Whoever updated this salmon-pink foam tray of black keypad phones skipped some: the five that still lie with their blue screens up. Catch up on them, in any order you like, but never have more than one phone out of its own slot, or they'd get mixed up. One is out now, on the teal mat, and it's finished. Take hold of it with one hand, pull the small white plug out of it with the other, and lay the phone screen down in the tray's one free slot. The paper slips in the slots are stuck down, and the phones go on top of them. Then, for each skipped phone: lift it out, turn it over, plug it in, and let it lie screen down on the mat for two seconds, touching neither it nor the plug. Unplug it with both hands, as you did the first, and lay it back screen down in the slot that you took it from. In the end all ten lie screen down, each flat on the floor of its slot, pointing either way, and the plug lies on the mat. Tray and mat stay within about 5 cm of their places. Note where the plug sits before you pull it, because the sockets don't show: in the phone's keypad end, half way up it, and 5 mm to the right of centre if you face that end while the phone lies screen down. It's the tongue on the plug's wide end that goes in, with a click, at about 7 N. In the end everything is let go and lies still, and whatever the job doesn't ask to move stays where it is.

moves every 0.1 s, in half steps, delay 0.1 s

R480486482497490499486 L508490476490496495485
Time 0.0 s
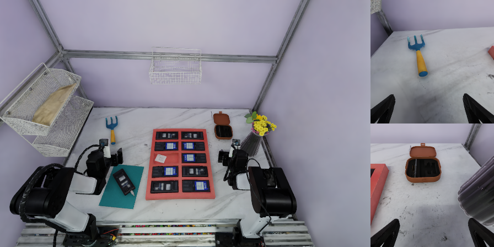C550 R568702376512547588599495489094 L408697373492537592600506506095

R459470464495478498486 L516480451480490493485
R459468464495478498492 L516476451482490492492
R444468459493470498500 L514490446472486489500
R435484452488466496500 L508522441457480488500
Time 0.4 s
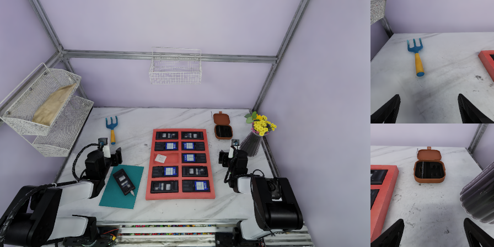C550 R564696373507546589600494495081 L412690369492539592600503507080

R436498449483468496500 L509524445458482490500
R429500448483462496500 L508514452459478488500
R425506447483460494500 L504520454456476487500
R435512452483464496500 L500520460462478489500
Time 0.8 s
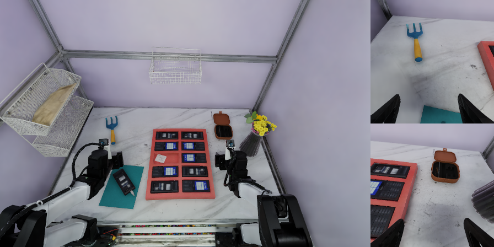C550 R555692367494549587599493511081 L415691362490554583599498513080

R427512448483462496500 L503516458462478489500
R426512447483460494500 L505514456461476487500
R435510452485466495500 L506506464468478489500
R433506453487462494500 L505508462466478489500
